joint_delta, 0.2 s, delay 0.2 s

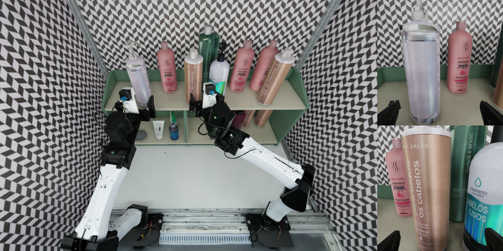R joints 51 95 98 6 40 -6, 396 12 479, 98 19 8, 19 -98 2, 93. L joints -9 61 72 -4 -4 0, 361 264 492, 99 -8 12, -8 -100 1, 94. Camera -110 65 899, 63 1 -78, 0 -100 -1

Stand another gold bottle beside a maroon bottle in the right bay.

R523534544520532487501 L500500500500500500501
